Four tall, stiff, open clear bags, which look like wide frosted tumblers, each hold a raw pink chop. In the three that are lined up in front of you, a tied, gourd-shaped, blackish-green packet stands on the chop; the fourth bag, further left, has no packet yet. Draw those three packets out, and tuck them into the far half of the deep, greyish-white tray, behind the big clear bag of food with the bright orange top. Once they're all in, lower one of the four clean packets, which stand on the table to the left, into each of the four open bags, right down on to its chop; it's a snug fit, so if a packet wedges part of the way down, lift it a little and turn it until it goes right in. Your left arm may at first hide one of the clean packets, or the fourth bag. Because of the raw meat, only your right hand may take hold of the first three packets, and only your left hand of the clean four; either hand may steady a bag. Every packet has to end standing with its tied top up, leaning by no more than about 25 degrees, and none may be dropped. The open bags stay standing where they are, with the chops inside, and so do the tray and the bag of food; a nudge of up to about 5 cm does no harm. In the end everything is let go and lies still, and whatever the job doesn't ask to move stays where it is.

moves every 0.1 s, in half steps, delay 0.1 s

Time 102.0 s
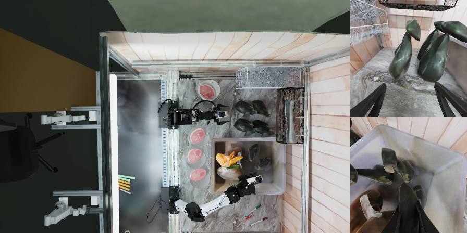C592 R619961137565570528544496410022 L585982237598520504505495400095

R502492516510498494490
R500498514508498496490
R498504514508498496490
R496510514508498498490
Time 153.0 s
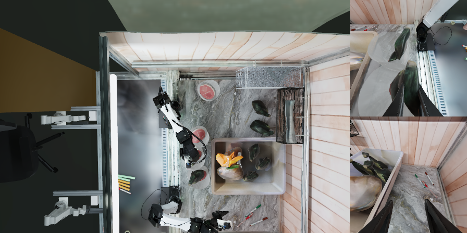C592 R578944077588544516518500402060 L514955161502563422400501498023

L506512508506496500490
L504512506506496500490
L504512506
L502510506
L502510506
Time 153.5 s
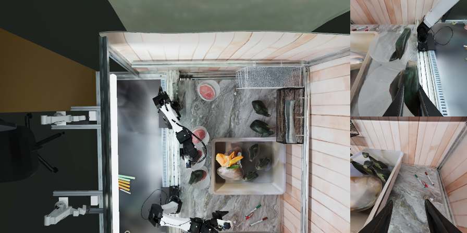C592 R578944077588544516518500402060 L514955161503563422400501497023

L500510506
L500510506
L500510506
L498508504
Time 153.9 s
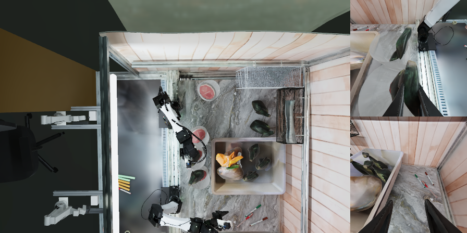C592 R578944077588544516518500402060 L514955161504563422400502497023

L496508504
L498508504
L498508504
L498508504
L498508504
L498508504
L498508504
L498508504
L498508504
L498508504
L498506502
L498506502
L498506502
L498506502502500502537
L498506502502500502537
L498504502500502502530
L500488492492504498500
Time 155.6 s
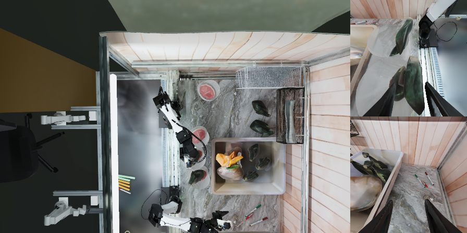C592 R578944077588544516518500402060 L514959164504568427400501495058

L502472484486504496500
L500468482484504494500
L500470482486504496500
L498472486486504496500
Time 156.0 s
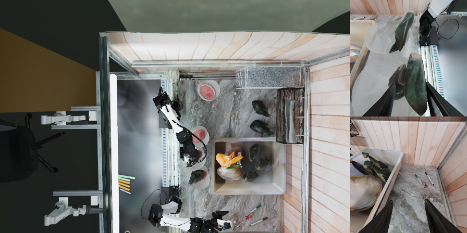C592 R578944077588544516518500402060 L515959164504568427400500494058

L498478490490504498500
L498482494492502498500
L498490496
L500494498
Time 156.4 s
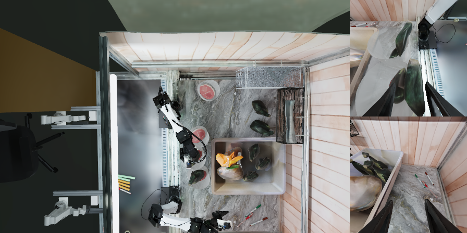C592 R578944077588544516518500402060 L514957162504564424400501496058

hold
hold
hold
L498480518
L498460534
